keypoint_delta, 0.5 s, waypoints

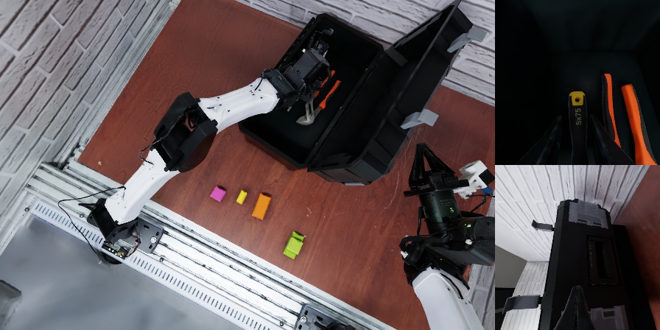R 351 527 152, -13 2 99, 0 100 -2, 0. L 172 727 431, 39 71 59, 83 1 -56, 37. Camera 754, -1 97 22, 100 1 0

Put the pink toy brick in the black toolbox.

R500500500 L493391451500503497491505499
